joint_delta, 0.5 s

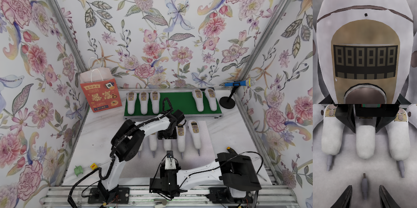R joints 88 105 56 -37 54 84, 146 0 48, 80 1 -60, 2 -100 2, 42. L joints -47 123 94 -55 -6 -48, 308 3 30, 14 0 -99, 4 -100 1, 59. Camera -136 62 875, 64 1 -76, 0 -100 -1

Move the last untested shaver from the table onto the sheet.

L500503485515503500475
